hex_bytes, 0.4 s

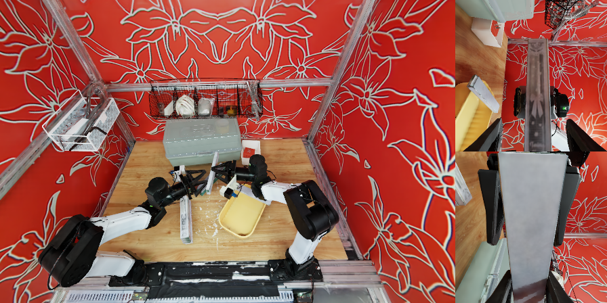R -71 633 459, -99 1 15, -1 -100 2, 33. L -114 637 431, 83 4 55, 2 -100 5, 66. Camera 859, -2 74 67, 100 3 0

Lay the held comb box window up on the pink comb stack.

800800800800800800B827F980C81D80A80680D466
